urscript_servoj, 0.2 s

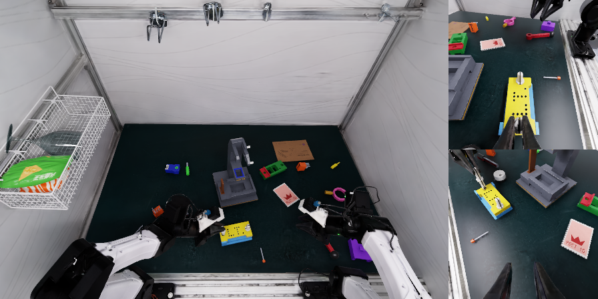R joints -9 51 31 -49 -47 -63, 190 -210 121, 35 68 -64, 89 -46 -1, 25. L joints -33 70 17 17 41 25, 186 57 91, 17 -88 -44, -98 -19 1, 11. Camera -121 56 877, 64 -1 -77, -1 -100 1
servoj([-0.1633, 0.8912, 0.5397, -0.8623, -0.8216, -1.0962]) # right
rq_move(187) # right
servoj([-0.5675, 1.2226, 0.3009, 0.3042, 0.7138, 0.4420]) # left
rq_move(225) # left

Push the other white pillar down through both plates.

rq_move(184) # right
servoj([-0.5697, 1.2300, 0.2973, 0.3121, 0.7190, 0.4472]) # left
rq_move(241) # left
